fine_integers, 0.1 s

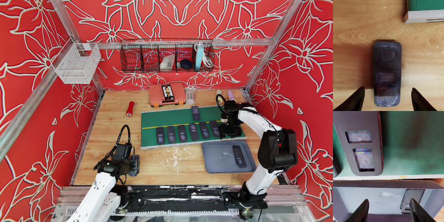R 309 -268 80, -7 -1 -100, 7 -100 0, 61. L 157 267 46, 33 -8 -94, 0 -100 8, 67. Camera -99 63 864, 61 2 -79, 0 -100 -2
30876,-26826,7960,31306,1076,-1079,6060,15665,26715,4587,30193,183,5066,6714

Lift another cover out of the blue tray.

27837,-28985,8973,31330,1022,-279,6174,15650,26523,5239,30104,-65,5077,6812
